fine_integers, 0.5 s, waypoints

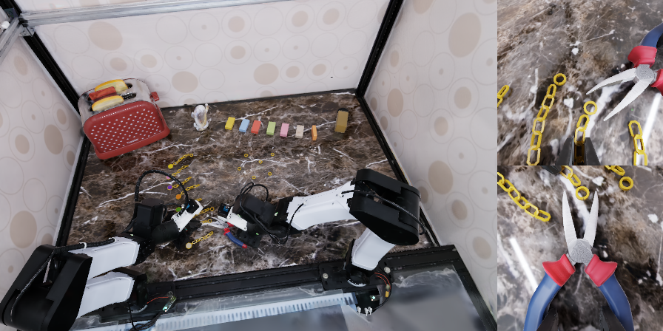R 159 7 18, 24 46 -85, 89 -46 0, 35. L 200 144 13, 40 -65 -64, -86 -52 0, 9. Camera -178 -2 859, 57 -4 -82, -11 -99 -2
15861,742,1771,-23769,-14485,-6704,3453,19976,14369,1329,22001,-12432,10270,886

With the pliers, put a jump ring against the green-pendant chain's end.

18048,510,5971,-22236,-15082,-7898,4146,19961,14359,1329,22072,-12427,10177,796
